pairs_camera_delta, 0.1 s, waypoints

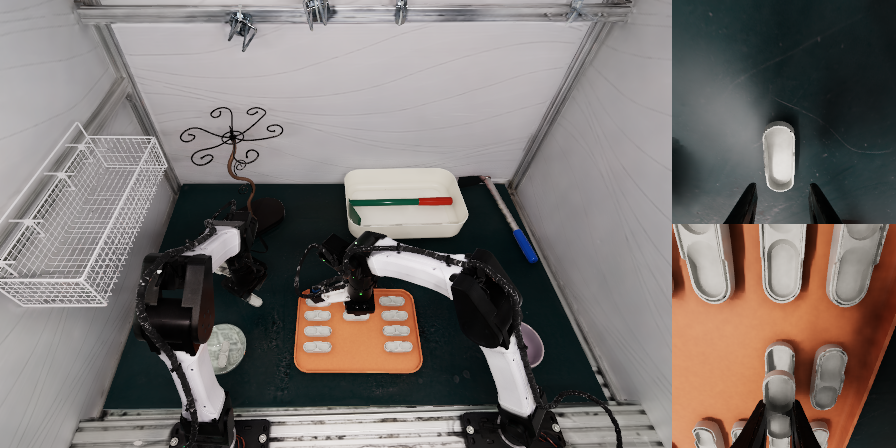R 55 213 890, 0 65 76, -2 -76 65, 18. L -222 178 925, 0 64 76, 52 -65 55, 37. Camera 865, 1 -65 -76

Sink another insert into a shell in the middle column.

R: position x=-1 y=+6 z=+6 rotation rx=+0.4 ry=+0.5 rz=-0.4 grip=-6 | L: position x=-3 y=+4 z=+5 rotation rx=-0.3 ry=-0.4 rz=-0.3 grip=+1
